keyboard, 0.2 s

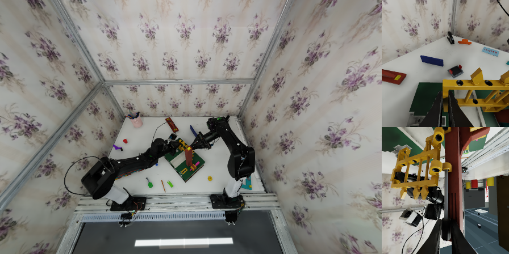R 12 638 383, -83 46 -31, 34 -1 -94, 14. L -85 729 466, 69 35 64, 68 1 -73, 7. Camera 883, 0 76 65, 100 0 0

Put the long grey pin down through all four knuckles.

R> x14 L> f1 s1 x7
